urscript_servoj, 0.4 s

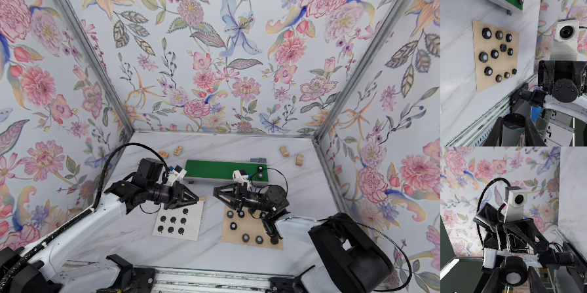R joints 30 91 27 72 -53 103, 245 -9 229, 13 99 11, -9 12 -99, 28. L joints -22 71 49 -31 49 -44, 227 78 199, 9 -85 -52, 4 -52 85, 24. Camera -44 -36 809, 65 4 -76, 6 -100 -1
servoj([0.5213, 1.5888, 0.4785, 1.2649, -0.9227, 1.8030]) # right
rq_move(179) # right
servoj([-0.3900, 1.2436, 0.8629, -0.5409, 0.8607, -0.7761]) # left
rq_move(191) # left

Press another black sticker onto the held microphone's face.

servoj([0.5238, 1.5825, 0.4731, 1.3222, -0.9192, 1.8058]) # right
rq_move(196) # right
servoj([-0.3576, 1.2636, 0.8469, -0.2342, 1.0927, -0.9380]) # left
rq_move(200) # left
